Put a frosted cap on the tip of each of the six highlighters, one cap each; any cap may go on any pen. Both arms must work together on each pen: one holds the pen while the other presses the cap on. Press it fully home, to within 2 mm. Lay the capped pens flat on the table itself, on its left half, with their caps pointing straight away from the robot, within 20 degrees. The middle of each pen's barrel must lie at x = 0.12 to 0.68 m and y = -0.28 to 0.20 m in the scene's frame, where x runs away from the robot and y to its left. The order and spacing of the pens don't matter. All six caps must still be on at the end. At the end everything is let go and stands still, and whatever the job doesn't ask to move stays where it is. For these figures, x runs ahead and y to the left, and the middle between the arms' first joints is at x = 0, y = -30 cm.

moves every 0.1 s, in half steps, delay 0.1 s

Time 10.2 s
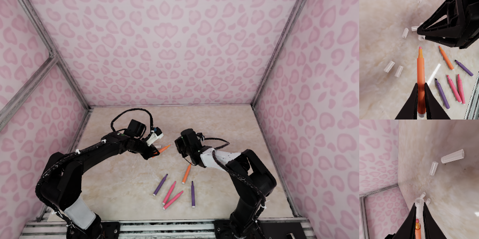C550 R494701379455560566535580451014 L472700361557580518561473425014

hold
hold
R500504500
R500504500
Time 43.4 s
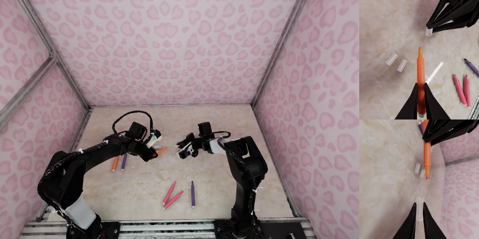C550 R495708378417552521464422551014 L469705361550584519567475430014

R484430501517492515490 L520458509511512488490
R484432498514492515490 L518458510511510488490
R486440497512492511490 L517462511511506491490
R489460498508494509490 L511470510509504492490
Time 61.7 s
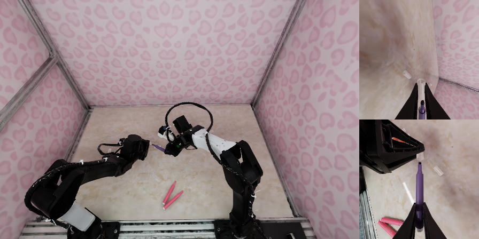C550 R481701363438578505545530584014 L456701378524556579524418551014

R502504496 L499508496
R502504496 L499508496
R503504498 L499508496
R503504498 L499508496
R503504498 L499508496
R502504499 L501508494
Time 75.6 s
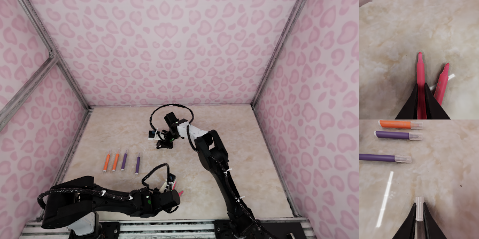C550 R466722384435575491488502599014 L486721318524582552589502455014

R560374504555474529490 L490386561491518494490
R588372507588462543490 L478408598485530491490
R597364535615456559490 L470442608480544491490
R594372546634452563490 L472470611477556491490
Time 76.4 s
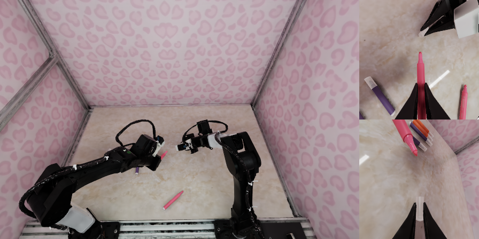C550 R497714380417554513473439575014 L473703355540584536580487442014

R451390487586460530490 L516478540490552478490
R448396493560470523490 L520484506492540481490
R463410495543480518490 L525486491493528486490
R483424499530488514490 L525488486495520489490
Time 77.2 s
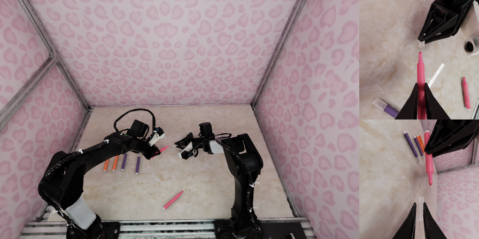C550 R492705378408537514472414542014 L473701363553582521564478426014

R495462503513496506490 L510494501498504494490
R498488501
hold
R501504502
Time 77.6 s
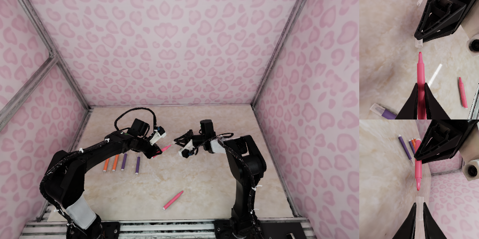C550 R491699378407533514474410535014 L475700363556580519560476424014

R501504502
R501504502
R499504503
R501504502
R501504502
R501504502
R499504503
R498504501
hold
hold
R502502503
R502502503
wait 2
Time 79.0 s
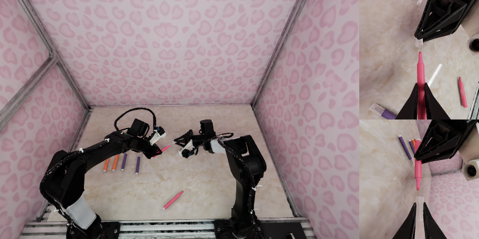C550 R491699378407533514474410535014 L474700363556580519561475424014

hold
R502506499
R504506495
R504506495
R502506496
R501506494
R501506494
R501506494
R502506496
R502506496
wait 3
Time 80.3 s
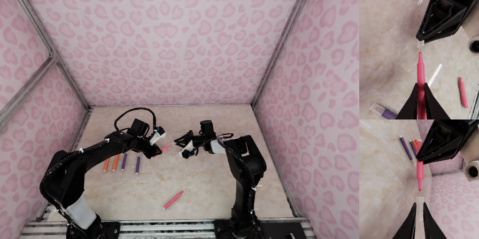C550 R491699378407533514473410536014 L474700363556580519561475425014

hold
R497500499500500500506 L500498500500500500506
R493500497
R491500494500498500500
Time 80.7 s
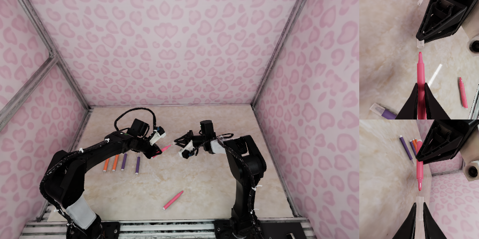C550 R491699378407533514474410535014 L474700363556580519561475425014

R490500492
R483500489498496501500
R479500485498494501500
R474498481
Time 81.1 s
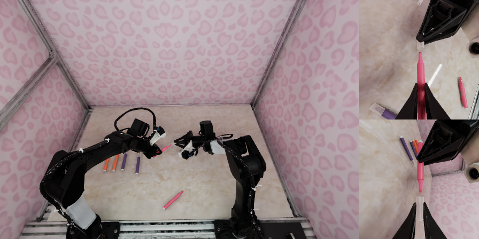C550 R491699377407533514473410534014 L474700363556580519561475425014

R471498478
R469500475
R470500476
R471496471494498499500 L513490513505502497500
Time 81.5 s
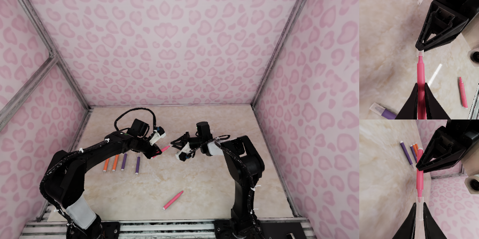C550 R487699374406532511473409533014 L474700362556581519561475425014

R470492465494492502500 L526480526512502492500
R462488453495486503500 L541468540517504486500
R455484441493482504500 L553458556524504482500
R460484438493480504500 L555452562526504481500
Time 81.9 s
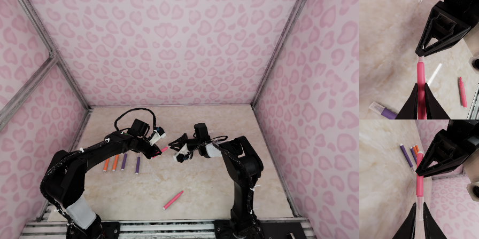C550 R484700373406532511473410535014 L474701362555581518562475425014

R456480429493476507500 L561442568531504478500
R456478429494474509500 L559440564532504479500
R456476429492472510500 L557438561532504479500
R453474428492470510500 L555438562533504478500
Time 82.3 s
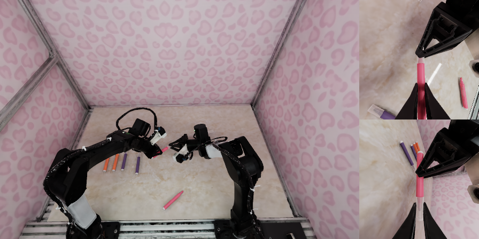C550 R485701373407533514473410536014 L475702363555582517561474425014

R455476427494470509500 L555438562533504478500
R455476427494470509500 L555438562532504476500
R455476427494470509500 L555438562532504476500
R455476427494470509500 L555438562533504478500
R455476427494470509500 L555438562533504478500
R455476427494470509500 L555438562532504476500
R455476427494470509500 L555438562532504476500
R468478447494476506500 L539452546525502484500
R480482465496482505500 L524464530518502488500
R489482479499488503500 L511474517513502491500
R497484492498492501500 L499482506507500496500
R498486494500494500514 L498484501507500496500
R501484497500494500510 L498486497505502497500
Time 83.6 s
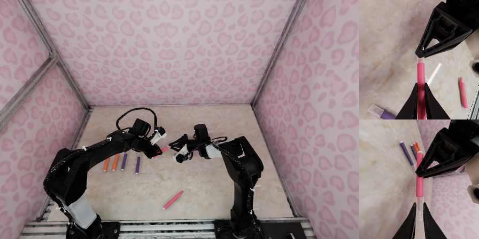C550 R485701373407534514473411535016 L475702363555582517561474425014

R509482499501496502513 L494486494
R517476503501496502506 L493488493
R530472506 L485488488
R548466512 L481488482
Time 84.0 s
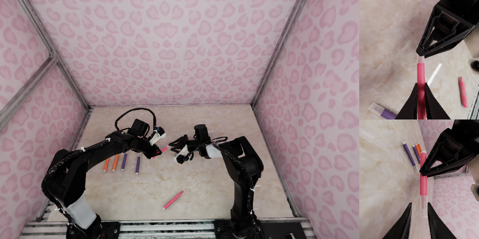C550 R486702372407535512471411536031 L474701363555581518562474426014

R565464522484504501500 L455488475504498499500
R572462527466510499500 L435486471504494502500
R561468527433524493500 L396496477504476509500
R549476520404536489500 L367508487502462518500
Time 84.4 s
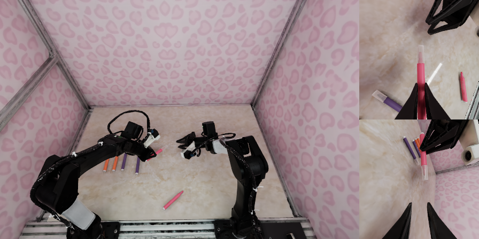C550 R496702377409538514472416546031 L466701359554582521565475429014

R542488513383550486500 L341520491502448525500
R545498514371564482500 L332526495500442526500
R549512513365576480500 L329528494504438524500
R555522514364584479500 L328526496505438523500
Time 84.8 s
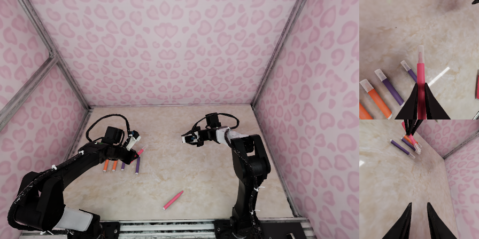C550 R502698383414550514483448584031 L441703359538586535584484449014

R559532517367594479500 L329524497513438520500
R559536517369600478500 L331520505519438518500
R558530515377608480500 L334524508524440515500
R557524518384612480500 L337524513528444513500
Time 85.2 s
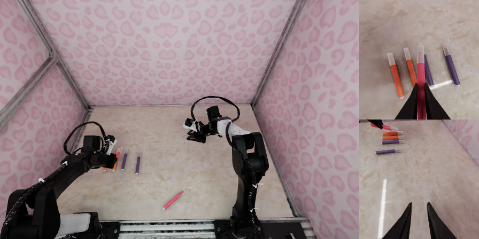C550 R510701389427567514522503598031 L412708356514587547598494482014

R560522518391620480505 L369544516524462511500
R559520521396624480505 L401558520520482509500
R560522523406630480500 L446556523513498506500
R562520522412634479500 L474542522510506505500
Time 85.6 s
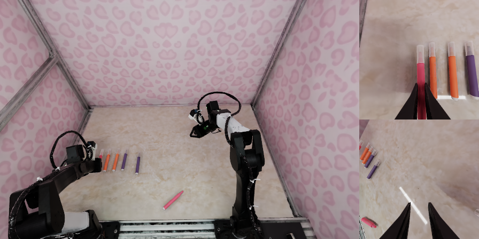C550 R517704393443580515569538561035 L391718355498584554600498506014

R563520519420638480500 L494518523512510504500
R563516523426642479500 L501514521511510502500
R563516523436644479500 L505514511507508500500
R563514523443648478500 L506512506504506499500
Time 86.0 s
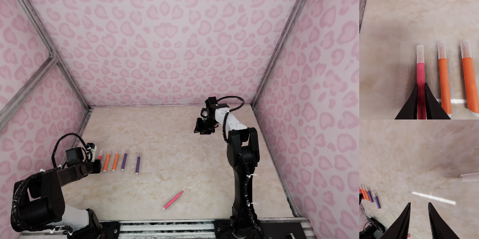C550 R525707398461591515591540492035 L388721358497582558600500505014

R564516521451650477500 L507508503502506499514
R564514521459652477500 L507508500499506498505
R574526526469642478500 L508506497499506498507
R586538532476632478500 L508502497
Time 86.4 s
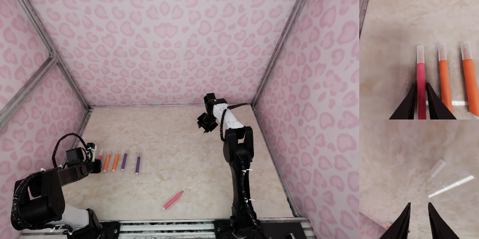C550 R532709404481597515565524428035 L388722358497581559600500505023

R582548530482592483500 L509468496499506498500
R579548525487558487500 L514436496499506498500
R559530509491532489500 L556420476497518499500
R534508501495518492500 L597422458494530502500
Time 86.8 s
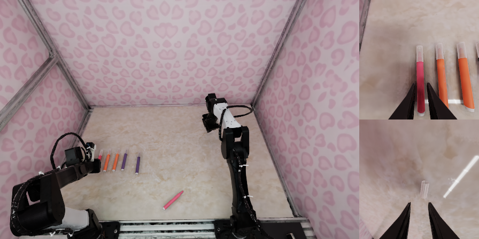C550 R541717410493599513530514406035 L388716358497580559600500505025

R515494497497510492500 L639464428486540500505
R508490497498504494500 L651500409478540500505
R507494496498504494500 L647524397474538500500
R506494494497502495500 L642532393475536502500
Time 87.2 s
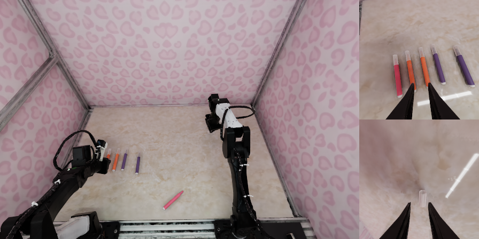C550 R545718411495599513525514404035 L410705352510579561598502481029

R504496495 L637526399479532504500
R502496496 L630520403483530504500
R499504496 L625518409486528504506
R499508496 L619516415491524504506
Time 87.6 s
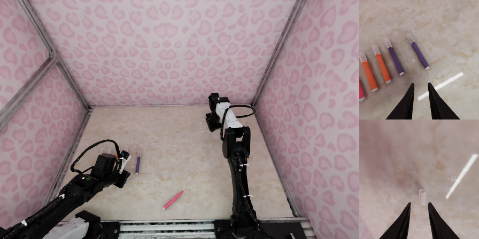C550 R546716410497599513525513404035 L437707336526583550589500454030

R499508498 L619514420495524503505
L622510427498522504500
L630498439504522499500
R499496503 L645484451509522492500
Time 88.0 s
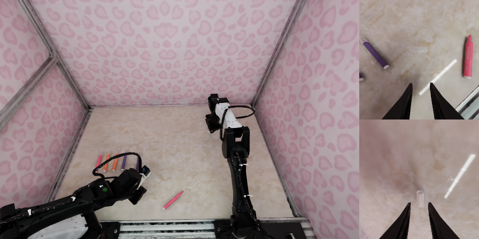C550 R545717410498599511525511404035 L458711320532587538576500435036

R499496503 L645494458511518488500
R499496503 L642510458511514488500
R501496502 L610522471510504489500
L584520483510498489500
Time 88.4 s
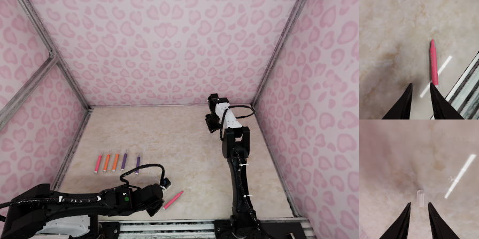C550 R545717410498599511525511404035 L479714309538586533565501424036

L553504501510492489500
L534490509508492490500
L524486511506494491500
L517488508506496494500
